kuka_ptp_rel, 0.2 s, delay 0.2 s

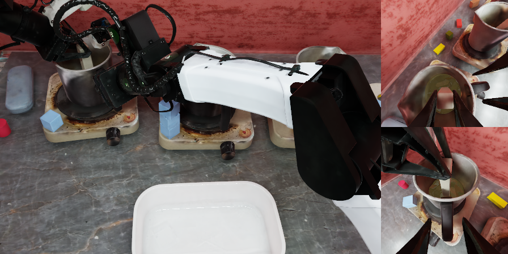R joints 47 138 118 -15 2 3, 451 181 133, 57 57 -59, 70 -71 -1, 49. L joints 5 119 105 -46 37 50, 509 242 174, 43 -57 -70, -82 -57 -4, 23. Camera -85 29 599, 67 -2 -74, 0 -100 2

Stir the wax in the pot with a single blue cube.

R: PTP_REL {A1 -0.01, A2 0.06, A3 0.00, A4 0.07, A5 0.00, A6 0.00}
R: GRIP(48.4)
L: PTP_REL {A1 -0.01, A2 0.28, A3 0.58, A4 -0.67, A5 -0.04, A6 0.09}
L: GRIP(0.0)
